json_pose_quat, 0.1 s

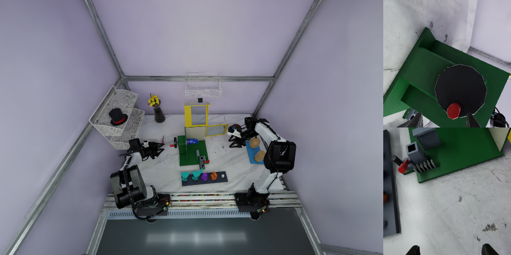R 321 -205 152, -4 67 -74, 97 -16 -20, 50. L 309 269 134, 55 -72 -43, 50 -13 86, 37. Camera -126 80 892, 62 -2 -78, -2 -100 1
{"right": {"position": [0.321, -0.205, 0.152], "rotation": [0.298, -0.734, -0.575, -0.204], "gripper": 0.050}, "left": {"position": [0.309, 0.269, 0.134], "rotation": [0.527, 0.746, 0.396, 0.090], "gripper": 0.037}}

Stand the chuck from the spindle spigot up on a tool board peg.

{"right": {"position": [0.332, -0.168, 0.162], "rotation": [0.359, -0.697, -0.560, -0.267]}, "left": {"position": [0.289, 0.256, 0.147], "rotation": [0.584, 0.691, 0.425, 0.017], "gripper": 0.038}}
